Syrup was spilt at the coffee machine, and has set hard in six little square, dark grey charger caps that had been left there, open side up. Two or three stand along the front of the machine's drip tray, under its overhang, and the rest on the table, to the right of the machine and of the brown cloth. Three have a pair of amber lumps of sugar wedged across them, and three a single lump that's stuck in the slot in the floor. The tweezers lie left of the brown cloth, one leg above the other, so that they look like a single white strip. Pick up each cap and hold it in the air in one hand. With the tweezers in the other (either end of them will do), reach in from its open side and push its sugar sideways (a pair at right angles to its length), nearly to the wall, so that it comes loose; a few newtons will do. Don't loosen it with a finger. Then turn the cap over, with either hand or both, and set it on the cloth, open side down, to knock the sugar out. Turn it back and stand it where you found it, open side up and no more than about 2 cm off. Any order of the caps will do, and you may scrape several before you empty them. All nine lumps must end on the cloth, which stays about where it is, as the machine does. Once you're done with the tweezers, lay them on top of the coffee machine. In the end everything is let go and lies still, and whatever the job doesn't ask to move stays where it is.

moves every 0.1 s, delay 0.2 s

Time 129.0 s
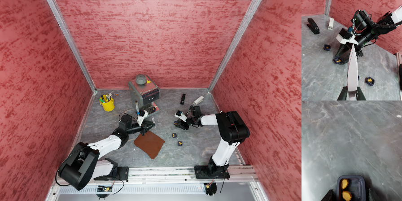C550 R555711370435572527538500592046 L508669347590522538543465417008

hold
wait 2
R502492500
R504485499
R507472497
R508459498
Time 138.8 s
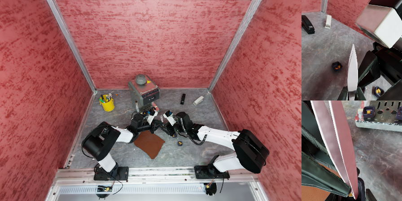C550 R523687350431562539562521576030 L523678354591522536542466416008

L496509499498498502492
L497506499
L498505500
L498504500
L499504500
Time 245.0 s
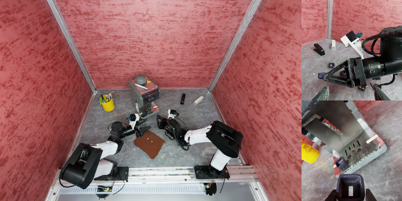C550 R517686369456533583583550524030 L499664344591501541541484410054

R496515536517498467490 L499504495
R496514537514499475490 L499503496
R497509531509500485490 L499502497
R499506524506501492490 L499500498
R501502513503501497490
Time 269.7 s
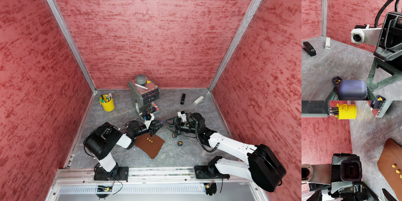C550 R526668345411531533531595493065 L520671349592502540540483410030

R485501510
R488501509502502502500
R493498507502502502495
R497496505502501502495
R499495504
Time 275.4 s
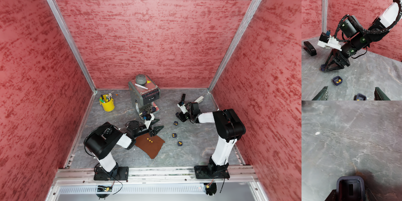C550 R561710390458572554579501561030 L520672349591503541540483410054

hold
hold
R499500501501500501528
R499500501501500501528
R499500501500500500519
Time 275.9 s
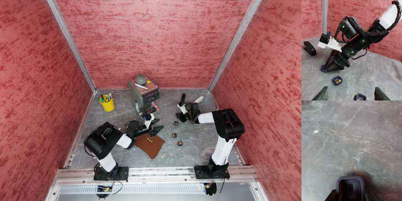C550 R561711390458572555579500561034 L520672349591503541540483410054

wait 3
R501491500
R502483498
R503471495
R505457493501499501500
R502459487503492501500
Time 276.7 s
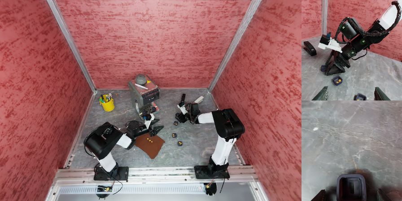C550 R561711389458573554579501561056 L520672349591503541540483410054

R498470479502485501500
R492488464500474501500
R487501450498465500500
R486505446498463501500
R485503448499464501500
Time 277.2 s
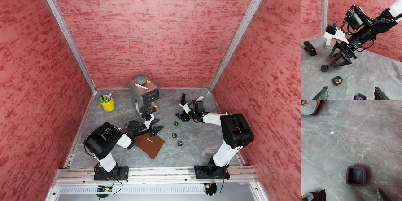C550 R563701384451571550571499570056 L520672349591503541540483410054

R486499459500471502500
R489496468501478503500
R492494477501486503500
R494493484500491503500
R496492488500494503500
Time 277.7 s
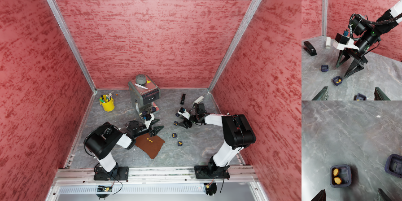C550 R560705371438573530544499590056 L520672349591503541540483410054

R496491491500496503500
R497491492499497503500
R497491493499498503500
R498493494
R498496496
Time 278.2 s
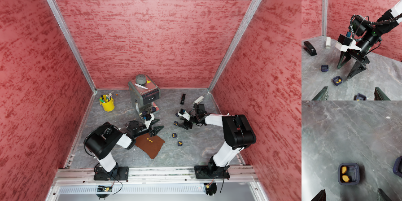C550 R559704369436572527539500592056 L520672349591503541540483410054

R499499497
hold
hold
hold
hold
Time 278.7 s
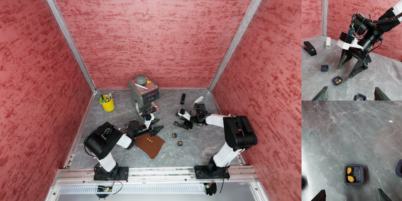C550 R559702368434571526538501593056 L520672349591503541540483410054

R497505508502501499500
R494509515504502500500
R490516516504502500500
R489523514
R489526506498501499500
R492525502497500498500
R496518502498501498500
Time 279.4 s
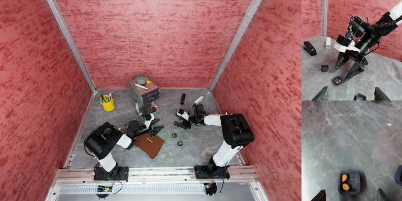C550 R556706370433569528538499593056 L520672349591503541540483410054

R498513503
R499509503
R499509503
R500509502499501498500
R500510502498501498500
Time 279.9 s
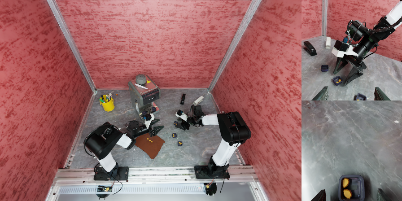C550 R555709370433569526537500593056 L520672349591503541540483410054

R500508502499501498500
R500505502
R500500503
R500499503
hold
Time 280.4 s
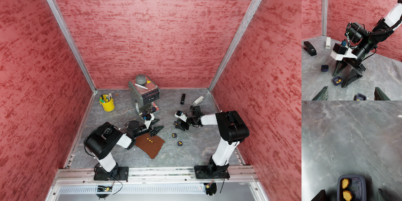C550 R555711370434571526537501593056 L520672349591503541540483410054

hold
hold
R500499501500500500465
R500499501500500500465
R500499501500500500480
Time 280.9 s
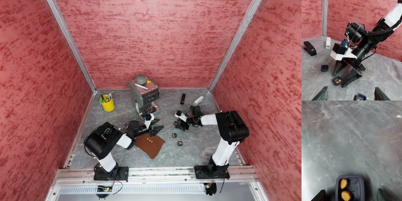C550 R555711370435571526538500593049 L520672349591503541540483410054

R500499501500500500492
R500500501500500500492
R500500501500500500492
R500490500
R500481500
R496467498496503503490
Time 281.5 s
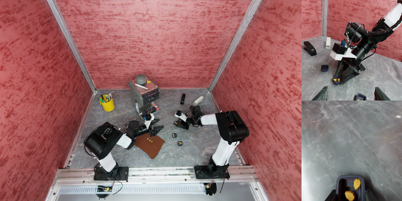C550 R555711370435571526538500593030 L520672349591503541540483410054

R493454496494507507490
R485452491485514515490
R478457485477519523490
R471462480469524529490
R468463478465527533490
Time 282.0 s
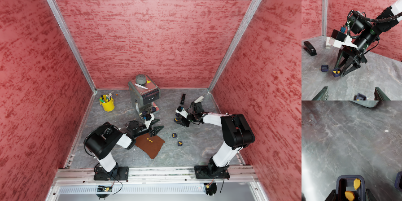C550 R553700371433569528545509589030 L520672349591503541540483410054

R466461478464529536490
R467457481465531537490
R467454486465531538490
R468451489466532538490
R469451491468531537490
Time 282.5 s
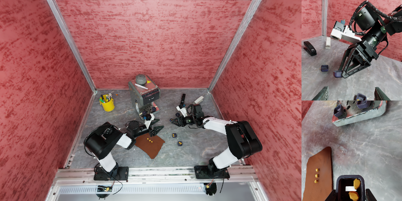C550 R541689362421555527559559554030 L520672349591503541540483410054

R472453493470531535490
R475458494474527530490
R477463494478523526490
R483473495487515518490
R488481495493509512490
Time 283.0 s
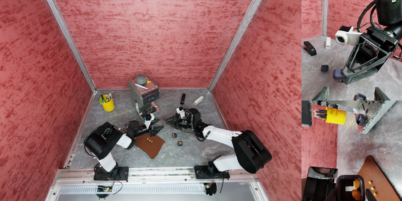C550 R528676355414538534542591504030 L520672349591503541540483410054

R497487499499506507490
R501489501502505504490
R503490501504504503490
R503490501505503503490
R503490500505502502490
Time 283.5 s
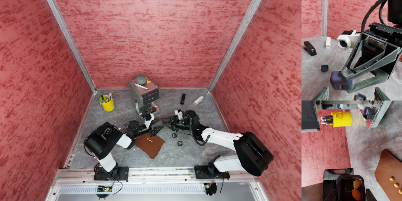C550 R523673353413534537532594488030 L520672349591503541540483410054

R503491500505501502490
R502491500505501502490
R501494501503501501490
R501498501
hold
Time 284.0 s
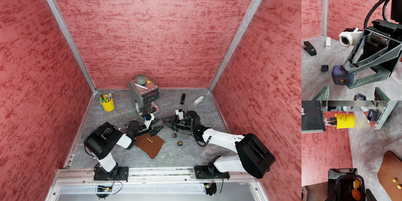C550 R524671353413531539530595491030 L520672349591503541540483410054

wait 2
R497501496500498500490
R493502492500497500490
R490502488500495500490
R489502486500495500490
R491502488500496500490
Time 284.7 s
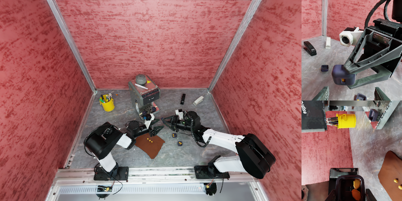C550 R523670352413531539530595492030 L520672349591503541540483410054

R492501490500496500490
R495501494
R498500497
L500500500500500500490
L500500500500500500490
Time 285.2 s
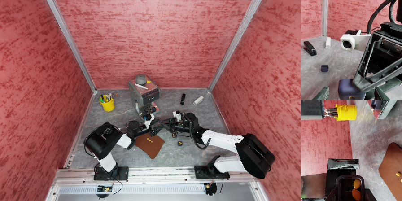C550 R520671348411530534530595493030 L520672349591503541540483410054

L500500500500500500494
hold
hold
hold
L500500500500500500477
L500500500500500500477
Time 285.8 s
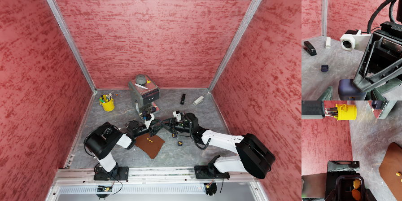C550 R520671348411530534530595493030 L520672349591503541540483410044

L500500500500500500487
L500500501500500500492
L500500501500500500492
L500500501500500500492
R500501500500500500537
R500501500500500500537
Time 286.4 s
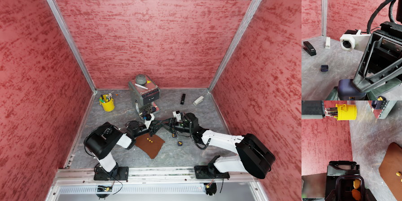C550 R520671348411530534530595493030 L520672349591503540540483410030

R507498497500500500525
R514496494
R532492490
R547492489
R552497490498499498500 L496505495501502503490
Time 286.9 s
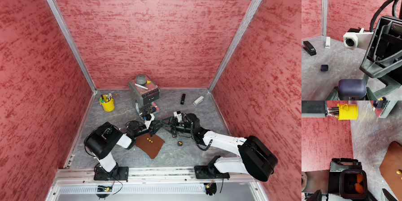C550 R522669346411529535529596495066 L520672349591503540540483410030

R547503489496497497500 L491510490502505505490
R532510488494494497500 L477526476505511513490
R521513487493494497500 L465537464508517518490
R509512488493493498500 L461541456508519522490
R503509490495495499500 L464544452507521524490
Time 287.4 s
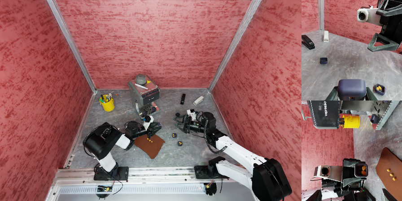C550 R541663347412527540528596497066 L516677346593510536537486408030

R501506493496496500500 L472541456504517523490
R500504496497497500500 L475541461500513522490
R501504497497498500500 L480539467496509520490
R501504498 L481535472495506519490
R501504499 L481535473493504525490
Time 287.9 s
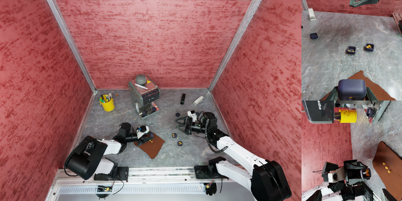C550 R542665344411529535529595496066 L504689333592532523524501403030

R500503499 L479535475493502532490
R500502500 L482528483493501538490
L486522488492500543490
L486520493491499546490
L483520494491497549490
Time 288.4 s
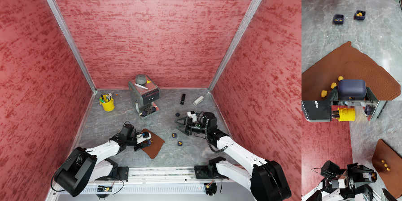C550 R542666344411530533530595494066 L500698326579560515518502402030

L477521495491496552490
L473519496491496554490
L470515499492495555490
L468512500492495556490
L467508498493495550490
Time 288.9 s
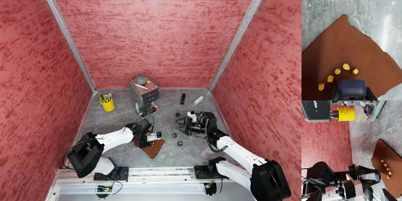C550 R542666344411530533530595493066 L502701326541591507514501401030

L466504496494496545490
L467499494496496535490
L471496493497497527490
L476494493498498519490
L481493494498498513490
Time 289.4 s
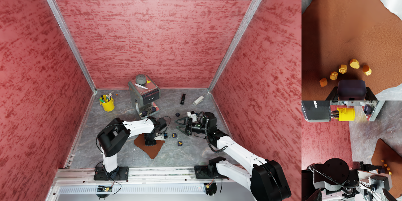C550 R542666344411530533530595493066 L499707328487599498516500401030

L485494494499499509490
L487495495499499507490
L489495495499499506490
L489495495499499506490
L491496496499500505490
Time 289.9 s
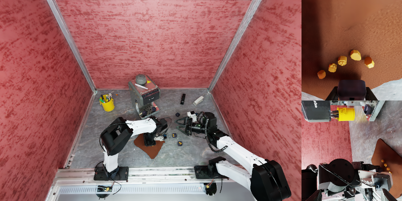C550 R542666344411530533530595493066 L496706328479598497517501402030

L494496497499500504490
L497498499
hold
hold
hold
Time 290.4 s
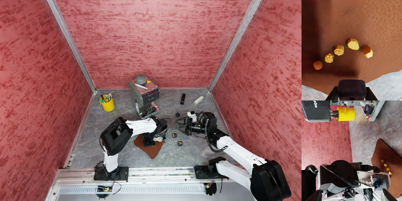C550 R542666344411530533530595493066 L494705327474596496518500402030

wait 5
L501504500
L501508500
L501512500
L501514500
L500514499
L499513499
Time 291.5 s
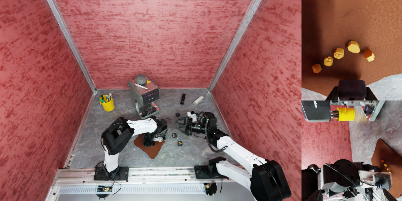C550 R542666344411530533530595493066 L494706327473596495518500402030

L500509499
L500507499
L499505499500500499514
L499504498500500499509
L498504498500500500506
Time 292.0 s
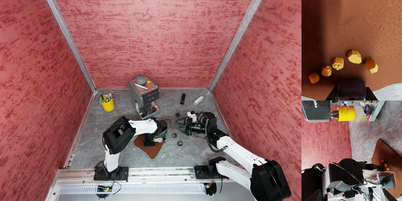C550 R542666344411530533530595493066 L494709327474596496518500402031

L498504498
L499503498
hold
hold
hold
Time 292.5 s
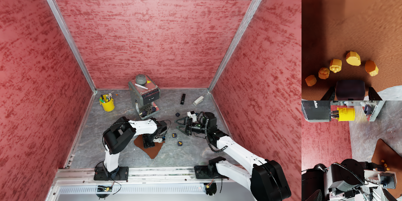C550 R542666344411530533530595493066 L493710327473596495518500402039

hold
L500499500500500500482
L500499500500500500482
L500499500500500500490
L500499500500500500492
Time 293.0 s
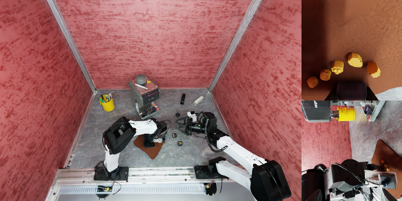C550 R542666344411530533530595493066 L494710327474596496518500402031

L500499500500500500492
L500499500500500500492
L500491500
L500482500
L501471501500500495490
L505461504502500489490
L509460507504500477490
L513464510505501467490
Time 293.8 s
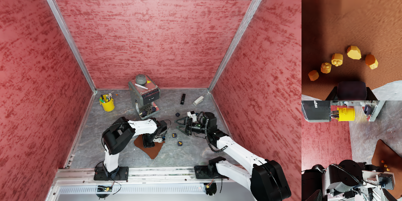C550 R542666344411530533530595493066 L493707326474597496518501402030

L515470512505501458490
L522473513506503452490
L531471517508503447490
L539467520511503444490
L544463523512502442490
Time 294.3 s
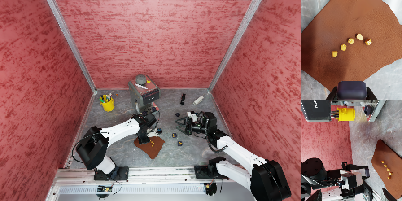C550 R542666344411530533530595494066 L493695329515599503523500403030

L548459526514500441490
L551453530514497440490
L552447533515494439490
R491501501 L552441536515491440490
R482501501 L551435538516489440490
